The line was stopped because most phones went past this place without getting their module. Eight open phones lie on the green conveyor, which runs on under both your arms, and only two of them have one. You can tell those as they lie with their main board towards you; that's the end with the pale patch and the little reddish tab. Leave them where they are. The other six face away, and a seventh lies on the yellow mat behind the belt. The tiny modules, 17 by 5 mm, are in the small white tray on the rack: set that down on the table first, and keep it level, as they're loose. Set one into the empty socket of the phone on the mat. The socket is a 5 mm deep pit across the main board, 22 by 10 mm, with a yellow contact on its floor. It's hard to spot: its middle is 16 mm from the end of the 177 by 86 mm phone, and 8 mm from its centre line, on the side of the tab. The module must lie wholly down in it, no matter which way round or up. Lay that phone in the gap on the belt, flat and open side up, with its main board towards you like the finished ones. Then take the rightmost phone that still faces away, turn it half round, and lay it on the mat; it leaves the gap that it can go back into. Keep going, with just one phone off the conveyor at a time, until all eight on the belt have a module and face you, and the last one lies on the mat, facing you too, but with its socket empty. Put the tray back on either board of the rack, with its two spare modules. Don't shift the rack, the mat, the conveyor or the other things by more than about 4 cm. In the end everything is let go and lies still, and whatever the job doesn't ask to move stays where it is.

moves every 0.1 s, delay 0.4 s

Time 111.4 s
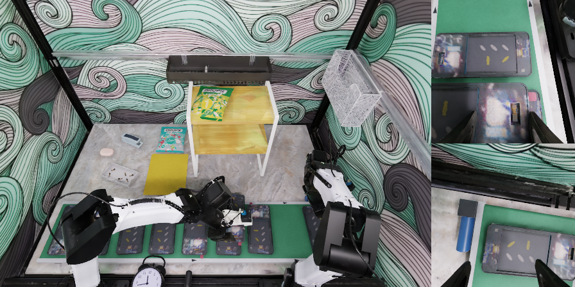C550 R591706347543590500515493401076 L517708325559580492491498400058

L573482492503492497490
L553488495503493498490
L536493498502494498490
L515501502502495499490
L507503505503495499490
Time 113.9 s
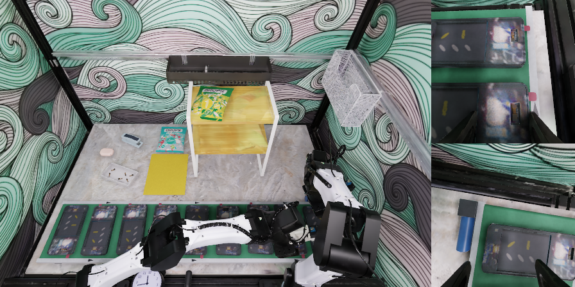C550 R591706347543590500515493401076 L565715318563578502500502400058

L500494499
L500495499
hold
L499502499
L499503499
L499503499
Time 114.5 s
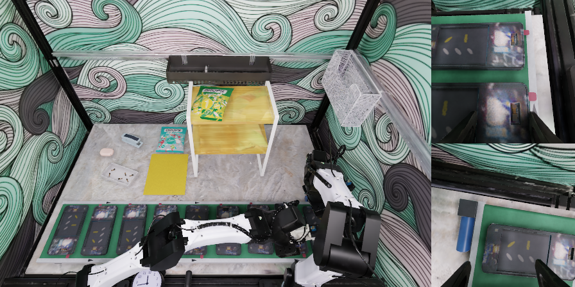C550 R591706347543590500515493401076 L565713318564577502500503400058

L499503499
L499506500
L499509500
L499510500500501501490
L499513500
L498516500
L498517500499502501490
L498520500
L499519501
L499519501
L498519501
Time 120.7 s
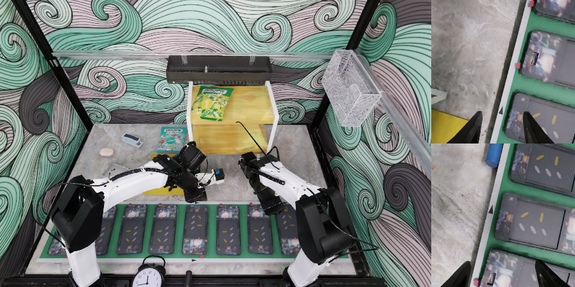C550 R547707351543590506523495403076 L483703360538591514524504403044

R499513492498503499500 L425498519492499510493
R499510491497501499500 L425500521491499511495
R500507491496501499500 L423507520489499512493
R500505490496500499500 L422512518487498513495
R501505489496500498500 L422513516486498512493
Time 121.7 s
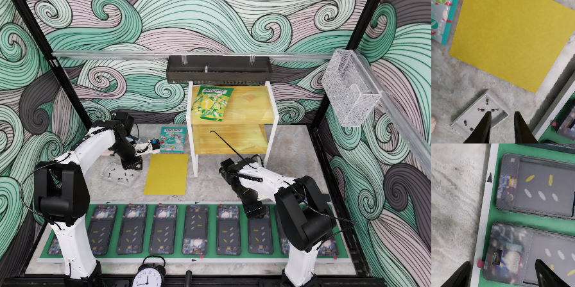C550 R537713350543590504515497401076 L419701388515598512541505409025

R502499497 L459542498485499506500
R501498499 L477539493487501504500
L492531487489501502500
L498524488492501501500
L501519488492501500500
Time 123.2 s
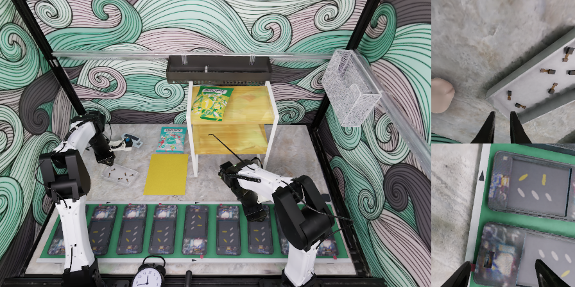C550 R537714347544590500515493401076 L384718400500600501547500412017

L500498499
hold
hold
hold
L500498501
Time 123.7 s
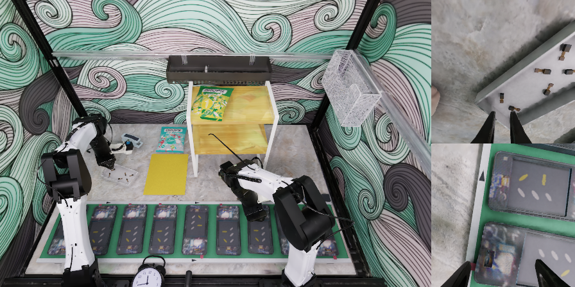C550 R537714347544590501515494401076 L384720398501600496547496412017

L500497501
L500497501
L500497501
L500497501
L500497502
L500497502
L500497502
L500497502
L500497502
R501503501500501500500 L500497502
R502506502500503500500 L500497502
R502507502500503500500 L500497502
R502509503500504500500 L500497502
R503512503500505500500 L500497502
R503513503500505500500 L500497502
R503512502499504500500 L500497502
R502511501499503499500 L500498502
R502510500498503499500 L500498501
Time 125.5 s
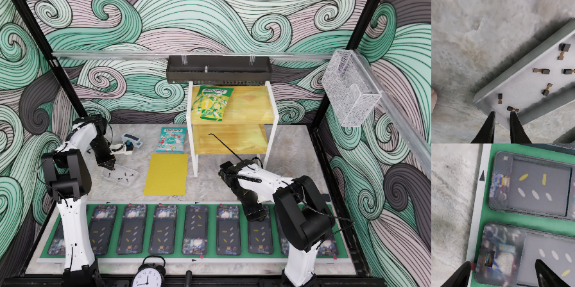C550 R537714348544590501514494401076 L384720397501600495547496412017

R502510500498503499500
R502509500
R501507501
R501507501
R500508501
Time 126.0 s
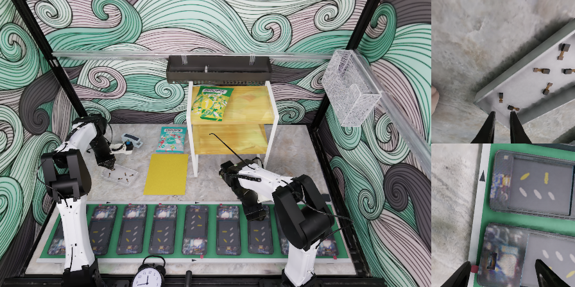C550 R537715348544590500512495401076 L384720398501600496547496412017

R500507500
R500508498
R501509498
R501508498
R501509498
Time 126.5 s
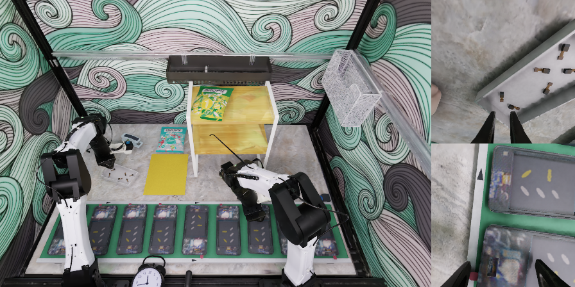C550 R538718349544590499510494401076 L384719398501600497547497412017

R500500500
hold
R500499500
R500498500
hold
R500500500
R500501500
R500501500500500500460
R500501500500500500460
R499501502501500500460
R499501502501500500460
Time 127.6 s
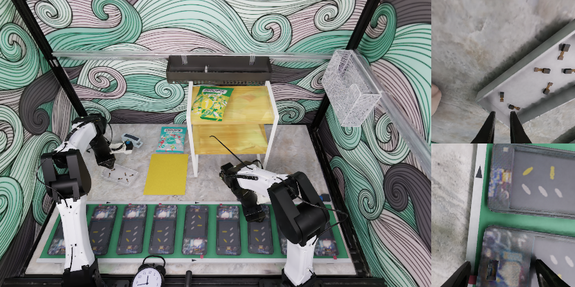C550 R538719349544590499510494401076 L384719398501600497547497412017

R499501502501500500460
R499493502
R499484502
R499471502
R499458502
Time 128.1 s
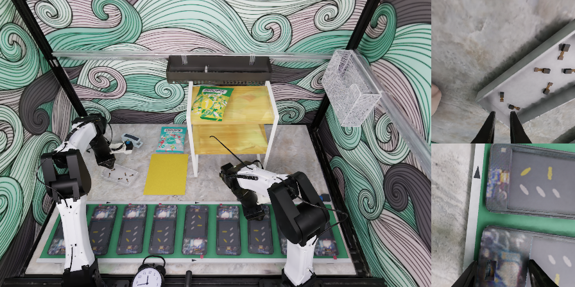C550 R538719348544590498509493401060 L384719398501600497547497412017

R495452498500493500490
R491450494499487499490
R478460491497471498490
R463470490497457496490
R451480491497444496490
R447483496500438496490
R445485502502435497490
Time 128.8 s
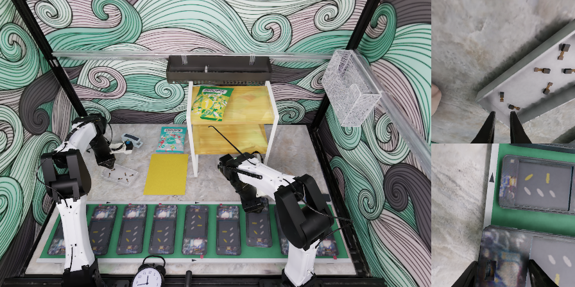C550 R534709351542591503514497401060 L384719398501600497547497412017

R444486505503433497490
R441488506504432497490
R438488506505431498490
R435487505506431499490
R431486504505430501490
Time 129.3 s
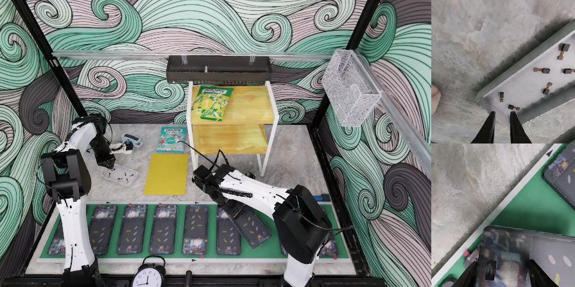C550 R513706347532592525573493432060 L384719398501600497547497412017

R427485503505429502490
R425486501504428503490
R421486501505428504490
R416486501504427505490
R413483503505426507490
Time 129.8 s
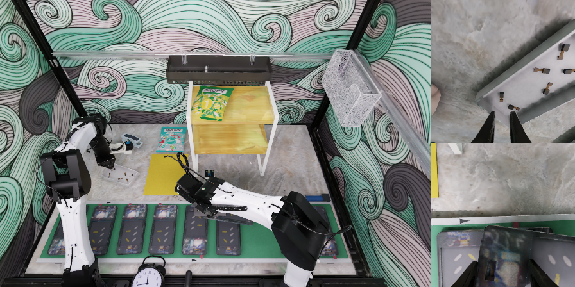C550 R492706347507592539599490506060 L384719398501600497547497412017

R413481504505426509490
R423480516505432509490
R433480527504438509490
R456482542504455507490
R476485549503468506490
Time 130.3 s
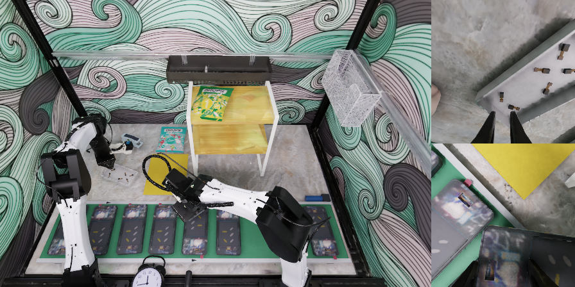C550 R468708346477594527564493577060 L384719398501600497547497412017

R492493549502479504490
R496500548501485504490
R497511540501489504490
R496519532501491504490
R494518517501492504490
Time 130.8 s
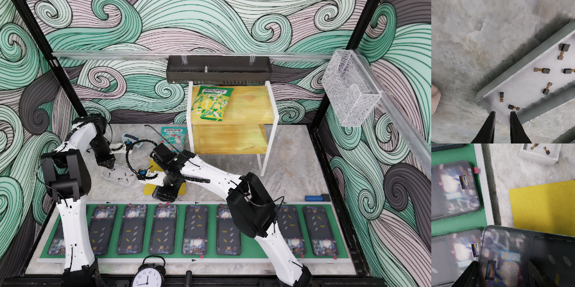C550 R449708363461592510514495599060 L384719398501600497547497412017

R490512509502493506490
R486502504503494507490
R484497504504495509490
R485494504504495508490
R486492503503496507490
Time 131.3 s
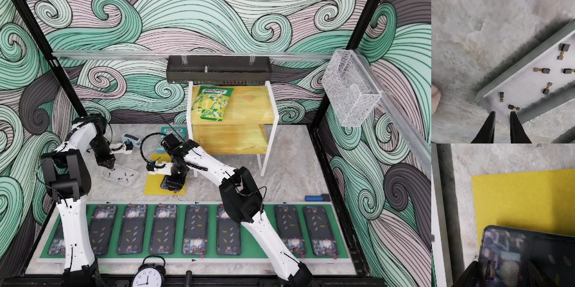C550 R452720378464593505508497600060 L384719398501600497547497412017

R487490503503496507490
R487490502503496507490
R487490502503496507490
R488490502503496507490
R489489502502496506490
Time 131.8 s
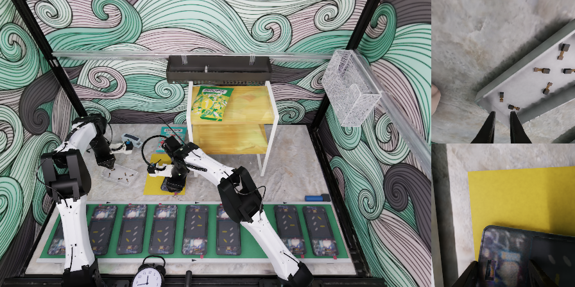C550 R452723378462593505507497600060 L384719398501600497547497412017

R492490501502497504490
R494491501502498503490
R496492502
R497493503
R499493502
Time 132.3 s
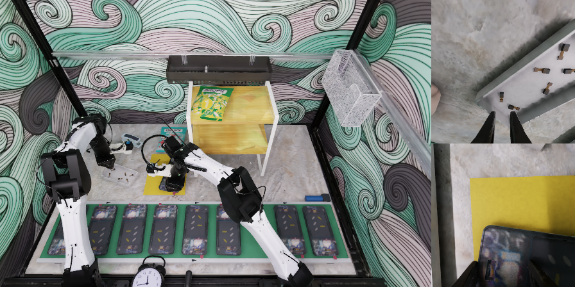C550 R450723378459591505504496600060 L384719398501600497547497412017

R500494501
R500494501
R500494500
R500494500
R500495501
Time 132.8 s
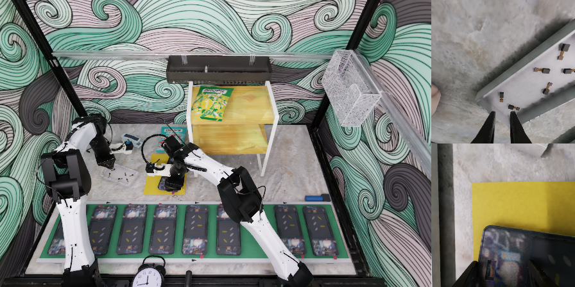C550 R449722379457590505503495600060 L384719398501600497547497412017

R500495501
R500495501
R500495500
R500495501
R500497500
hold
R501503500
R501503500
R500505500
R498507499
R498509499
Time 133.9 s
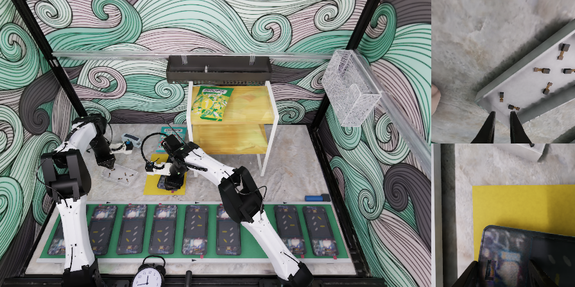C550 R449720379456590506503494600060 L384719398501600497547497412017

R498512500
R498513500
R499517499
R500520498
R501521497498501498490
R501521497498501498490
R501522498498501498490
R500522498
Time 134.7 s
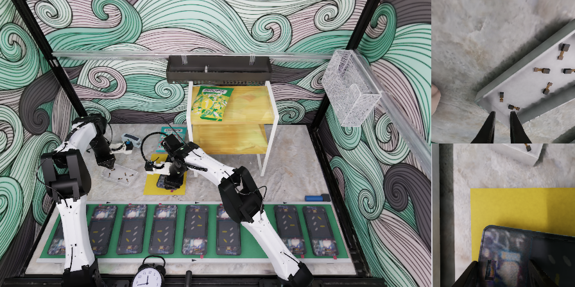C550 R448720380455589508503493600060 L384719398501600497547497412017

R500523498
R501526497498501498490
R501528497497501497490
R501528497497501497490
R501526497498501498490
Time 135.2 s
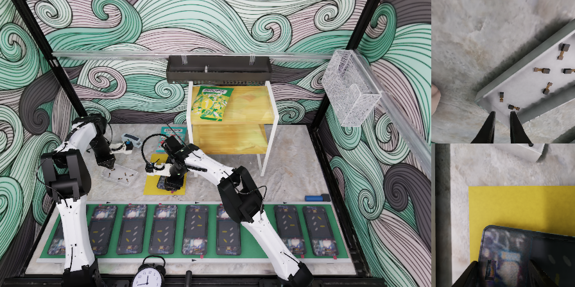C550 R448722380455589508503493600060 L384719398501600497547497412017

R501526497497501497490
R502526496497501497490
R502523496497501497490
R502524496497501497490
R502523496497501497490
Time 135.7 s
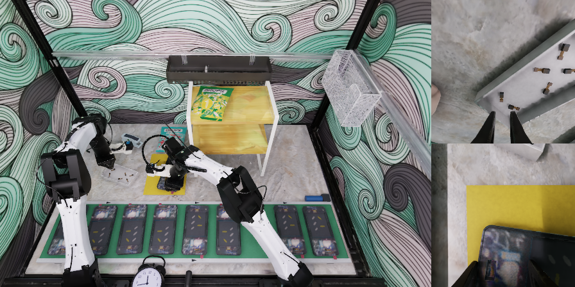C550 R448724380454589508503492600060 L384719398501600497547497412017

R502524496497501497490
R502523496497501497490
R500500500500500500490
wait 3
R500501500500500500514
R500501500500500500513
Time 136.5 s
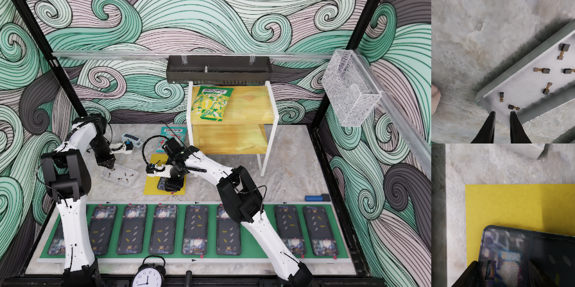C550 R448724380454589509504492600060 L384719398501600497547497412017

R500501500500500500512
R502502498
R502503497
R502502497
R502494498 L500494500
R502487498 L500488500
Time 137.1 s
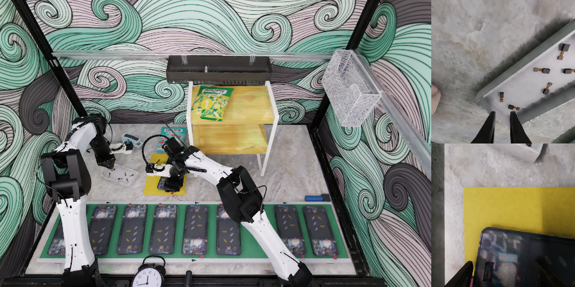C550 R447724381453588510504491600071 L384719398501600497547497412017

R502473498 L500485501
R501459499 L500484502
R504442491501503501500 L500492501
R509434479500506501500 L501502499
R523432457499513502500 L501508499
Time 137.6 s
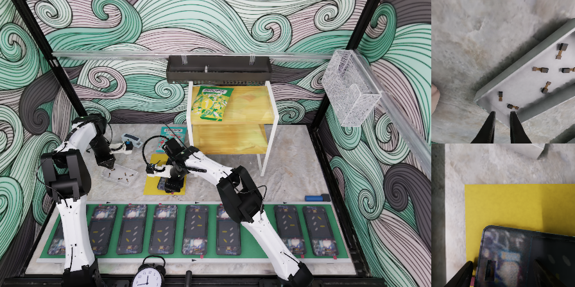C550 R448724380455589508504493600071 L384719398501600496547496412017

R531429443500519504500 L501512499
R546443444501524506505 L501510500
R550454459505527509505 L500506502
R562472484505530510505 L500503503
R570482501506531509500 L500502502
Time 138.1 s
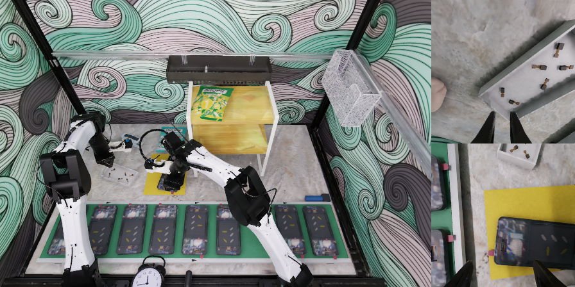C550 R450711375455589509508494600071 L384717398501600497547497412017

R575485516506532509500 L500502501
R578485522507531509500 L501502501
R577484521508529509500 L501502501
R577485519508528508500 L500502501
R578487517508527507506 L500502501
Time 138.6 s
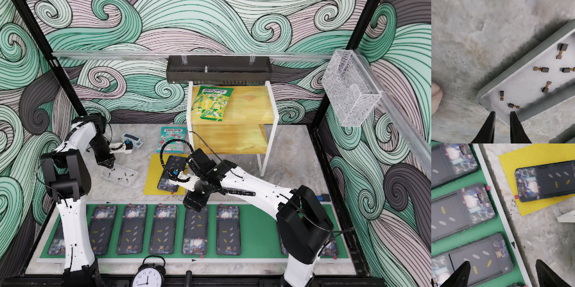C550 R478699352458588521539497592078 L384719398501600497547497412017

R579488516507526506506 L500502501
R580490514507525506505 L500502500
R579491511507524506500
R578491509507523506500
R576491509508521505500
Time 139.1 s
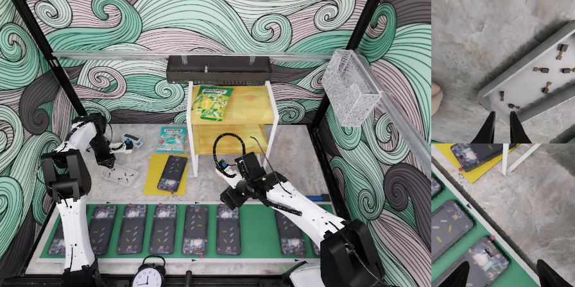C550 R512697357464584541572497570082 L385719398501600497547497412017

R576491510508520504505
R576492509508519503505
R576492509509518502500
R576492510509518502500
R568494510508515501500
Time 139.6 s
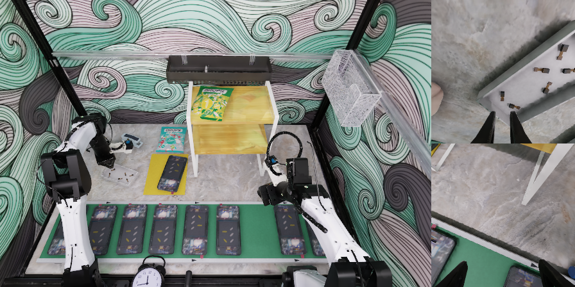C550 R547696360479580556593500536086 L385719398501600497547497412017

R561493512508513500500
R542487513509508499500
R528481515510504498500
R515480514509500497500
R509481513508499497500
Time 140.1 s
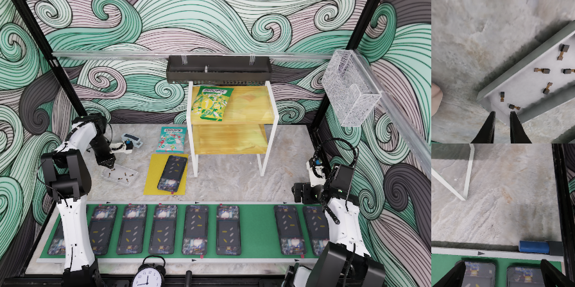C550 R579698361495578563600503504089 L385719398501600497547497412017

R507483511506498497500
R507484510506499498500
R506485510505499498500
R506486509505499498500
R506487508505499498500
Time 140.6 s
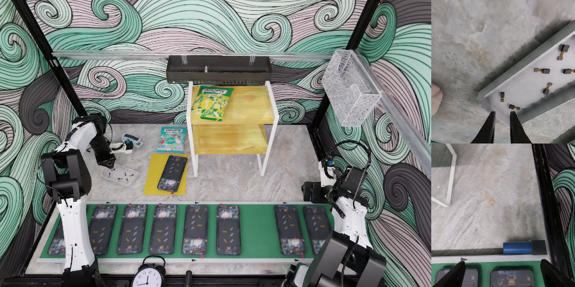C550 R586698362499575566600503498089 L385719398501600497547497412017

R504492505503499498500
R501497502
hold
hold
hold
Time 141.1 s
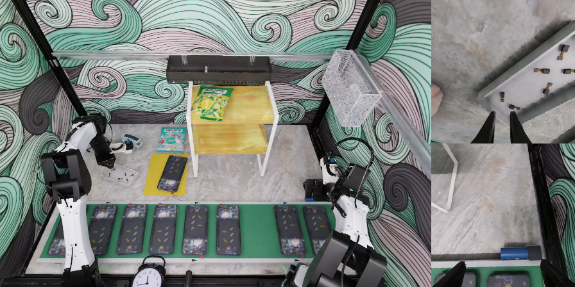C550 R588695364500573569600502499089 L385719398501600497547497412017

L501506500500501500500
L502511500500503500500
L502516500
L502517501
L501512503
L501506503
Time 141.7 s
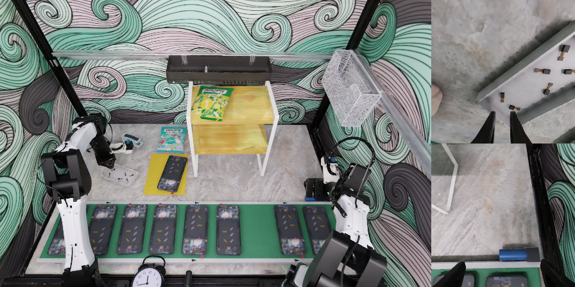C550 R588694365500572569600501499089 L385720398501600497547497412017

L500501504
L501499502
hold
hold
hold
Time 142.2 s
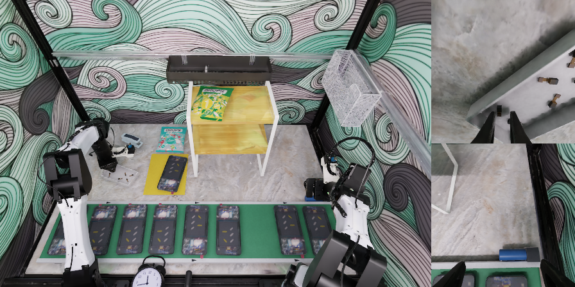C550 R588694365500572569600501499089 L385725398501600496546496411017

hold
L500501500
L500503500
L500503500
L500503501
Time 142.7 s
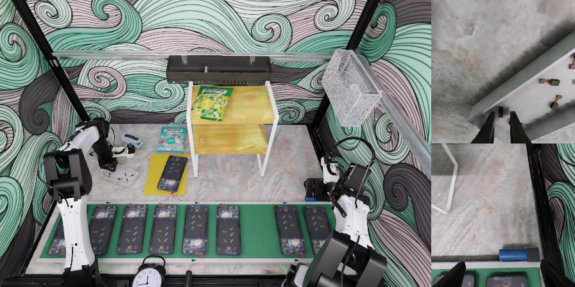C550 R588694365500572569600501499089 L385725398501600497545497411017

L499501501
hold
hold
hold
L500501500499499500495
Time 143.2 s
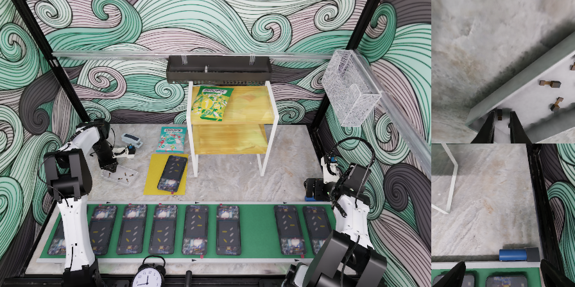C550 R588694365500572569600501499089 L385726398501600497545497411017

L500501500499499500495
L500501500499499500495
L500499500500499500495
L500499500500499500495
L500500500500500500495
L500499500500500500495
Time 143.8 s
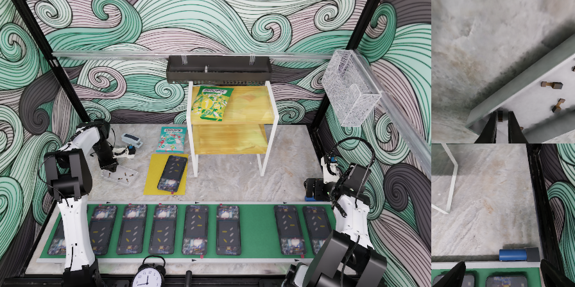C550 R588694365500572569600501499089 L385726398501600497544497411012

hold
hold
hold
L500499500500500500508
hold
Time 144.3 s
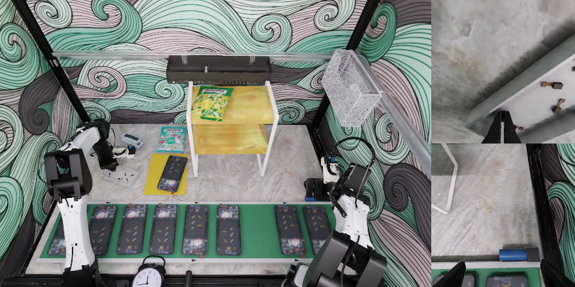C550 R588694365500572569600501499089 L385726398501600497544497411004

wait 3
L499493501
L500487501
L500476501
L500468499
L508468494499502500500
L515471489498504499500
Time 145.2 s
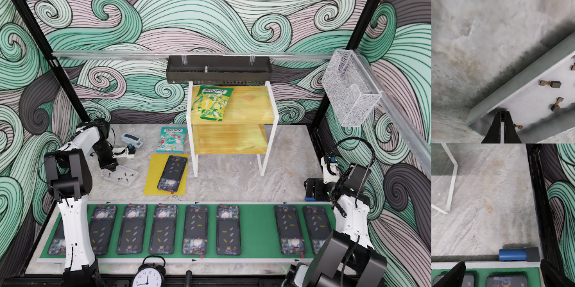C550 R588694365500572569600501499089 L385725398501600496544497411004

L536480481498510499500
L552480478500515500500
L568480475502520500500
L574479479506523500500
L573482481507523499500
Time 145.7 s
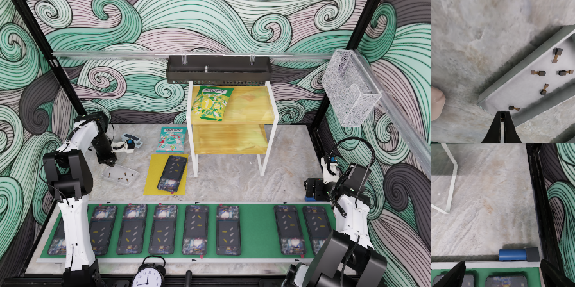C550 R588694365500572569600501499089 L387718398501600495543495410004

L571486481506523499500
L570488481506522499500
L571489479506522498500
L566493479505521498500
L561495482505519498500
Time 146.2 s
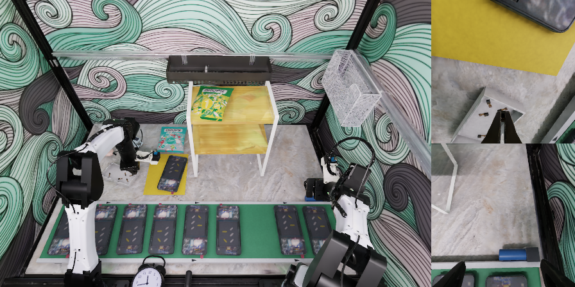C550 R588694365500572569600501499089 L416716387499600491517491402004

L542502489505514498500
L526508493504509498500
L509511498503504498500
L502511502503502498500
L501507502502502498500
